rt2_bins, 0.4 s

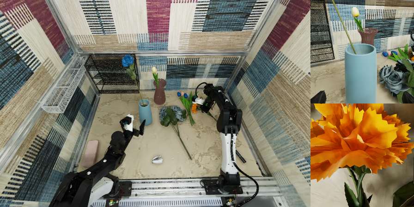R 496 -310 24, 3 5 -100, 77 -63 -1, 0. L 329 172 202, 92 -39 -1, -39 -92 0, 90. Camera -85 59 870, 62 0 -78, -2 -100 -2

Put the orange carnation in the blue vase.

0 116 148 206 166 94 121 255 128 128 128 128 128 128 0
